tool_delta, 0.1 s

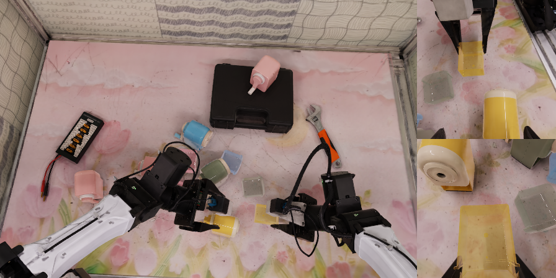R 175 853 114, -68 73 12, 19 1 98, 46. L 21 789 118, 77 62 -13, -20 5 -98, 69. Camera 911, 0 94 35, 100 0 0

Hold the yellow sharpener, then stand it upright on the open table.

R500500500500500500454 L497519501494501499499
